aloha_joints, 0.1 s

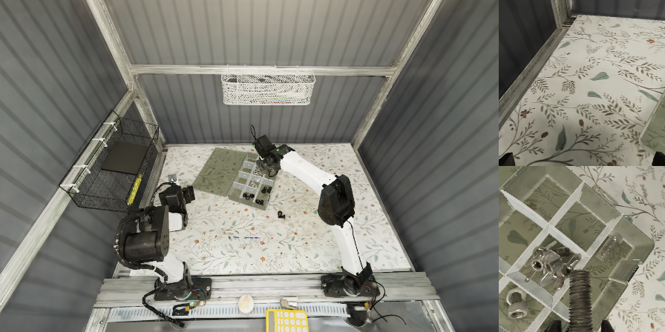R joints 36 130 119 -51 18 11, 478 -25 136, 54 1 -84, 29 -94 18, 26. L joints 8 93 25 43 -13 0, 389 393 81, 85 33 -42, 33 -94 -9, 94. Camera -129 71 877, 63 -1 -77, -2 -100 0
[0.131, 1.622, 0.435, 0.755, -0.222, -0.004, 1.00, 0.621, 2.266, 2.082, -0.889, 0.322, 0.187, 0.28]

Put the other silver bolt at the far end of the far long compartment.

[0.131, 1.622, 0.435, 0.755, -0.222, -0.004, 1.00, 0.545, 2.323, 2.231, -0.968, 0.243, 0.089, 0.00]
